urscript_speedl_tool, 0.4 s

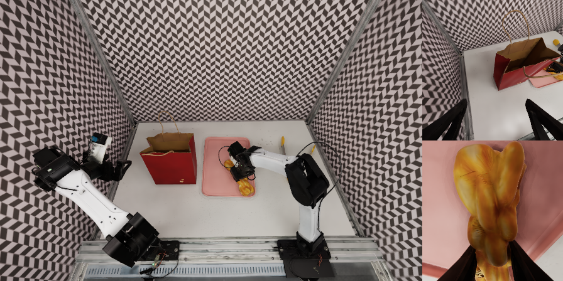R 135 860 458, -6 99 15, 91 -1 42, 51. L -346 559 366, 26 60 76, 95 -2 -31, 93. Camera 879, -1 78 63, 100 1 0

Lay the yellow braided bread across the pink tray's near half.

speedl(in_tool([0.007, -0.009, -0.056, 0.00, 0.00, -0.03]), a=5) # right
rq_move(156) # right
speedl(in_tool([0.000, 0.000, 0.000, 0.00, 0.00, 0.00]), a=5) # left
rq_move(0) # left
